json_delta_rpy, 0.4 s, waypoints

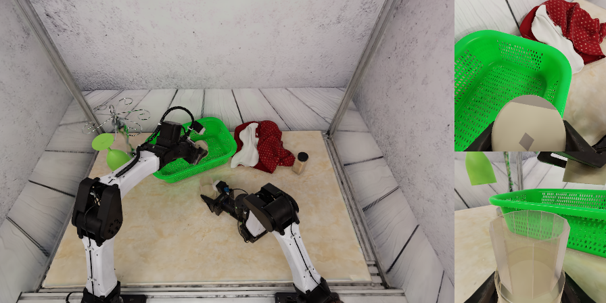R 390 17 49, 63 78 -5, 78 -63 -2, 62. L 520 51 159, 57 -54 -62, -69 -73 0, 59. Camera -106 -59 898, 64 0 -77, -1 -100 -1

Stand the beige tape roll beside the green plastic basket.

{"right": {"position": {"x": 3.7, "y": -1.1, "z": -5.2}, "rotation": {"roll": -0.8, "pitch": 0.2, "yaw": -0.5}, "grip": 0.86}, "left": {"position": {"x": 55.8, "y": -2.2, "z": -29.5}, "rotation": {"roll": 1.5, "pitch": 1.9, "yaw": 3.5}, "grip": 0.19}}
